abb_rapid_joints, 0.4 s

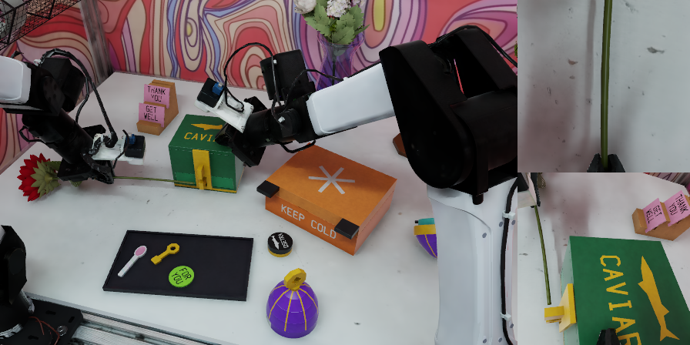R joints 41 113 73 3 -26 -41, 355 98 117, 27 80 -53, 94 -10 33, 0. L joints 7 81 41 -31 13 85, 286 304 39, 35 -19 -92, -92 -24 -30, 3. Camera -243 -130 566, 74 20 -64, 26 -97 0
T_ROB_R: MoveAbsJ [41.4,113.0,73.0,3.3,-25.8,-40.8], vmax, fine, tool0;
T_ROB_R: g_MoveTo 0.0;
T_ROB_L: MoveAbsJ [7.1,80.8,40.8,-30.6,13.4,84.6], vmax, fine, tool0;
T_ROB_L: g_MoveTo 2.8;

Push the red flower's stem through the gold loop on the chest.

T_ROB_R: MoveAbsJ [41.6,113.8,71.9,5.2,-25.7,-40.6], vmax, fine, tool0;
T_ROB_L: MoveAbsJ [6.1,81.3,40.1,-28.8,14.6,83.3], vmax, fine, tool0;
T_ROB_L: g_MoveTo 0.0;
